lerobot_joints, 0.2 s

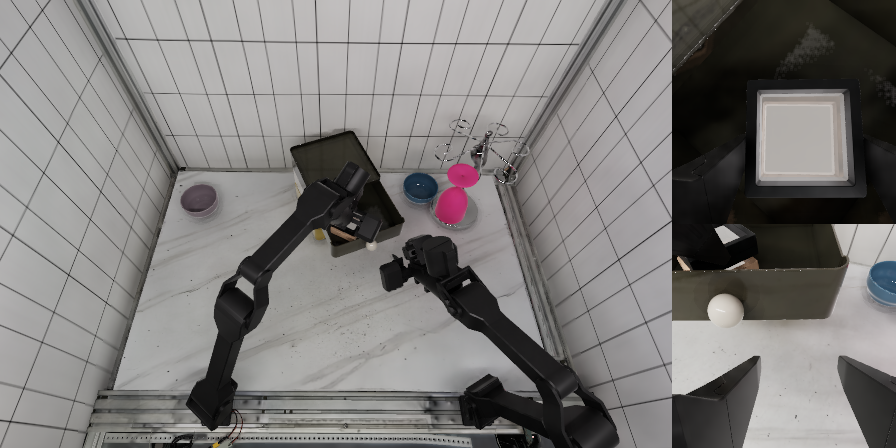R joints 28 68 47 -15 4 5, 325 -142 189, 74 31 -59, 38 -93 -2, 49. L joints -38 123 125 -65 -5 -8, 418 -2 199, 42 -21 -88, -47 -88 -2, 67. Camera -102 30 992, 54 0 -84, 0 -100 0
{"right_j1.pos": 28.3, "right_j2.pos": 67.8, "right_j3.pos": 46.6, "right_j4.pos": -15.5, "right_j5.pos": 4.1, "right_j6.pos": 4.6, "right_grip.pos": 58, "left_j1.pos": -37.8, "left_j2.pos": 123.0, "left_j3.pos": 125.5, "left_j4.pos": -64.8, "left_j5.pos": -5.4, "left_j6.pos": -8.0, "left_grip.pos": 78}

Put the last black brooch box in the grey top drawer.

{"right_j1.pos": 28.3, "right_j2.pos": 67.8, "right_j3.pos": 46.6, "right_j4.pos": -15.5, "right_j5.pos": 4.1, "right_j6.pos": 4.6, "right_grip.pos": 58, "left_j1.pos": -37.9, "left_j2.pos": 123.0, "left_j3.pos": 124.3, "left_j4.pos": -63.8, "left_j5.pos": -5.5, "left_j6.pos": -8.1, "left_grip.pos": 96}
